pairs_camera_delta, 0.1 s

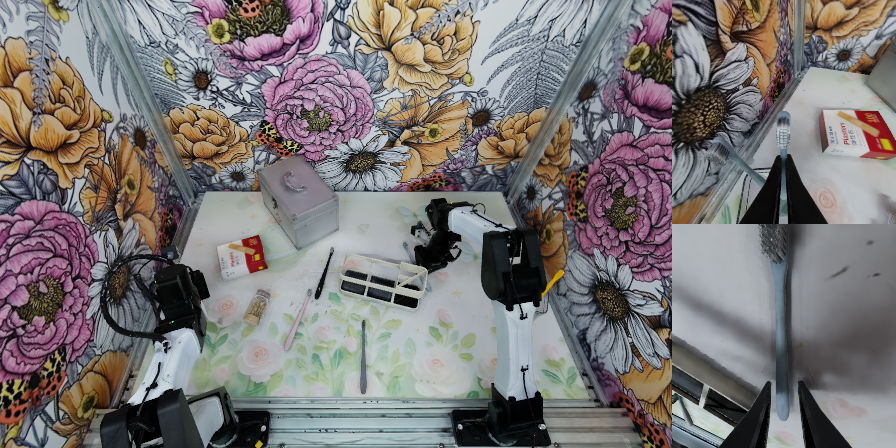R 260 141 1016, -21 69 69, 93 -7 36, 29. L -384 133 847, -44 -29 85, 89 -28 37, 6. Camera 883, 0 -65 -76

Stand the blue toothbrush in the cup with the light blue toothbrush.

R: grip=+1 | L: position x=+1 y=+14 z=+12 rotation rx=-0.3 ry=-0.4 rz=-0.9 grip=-6
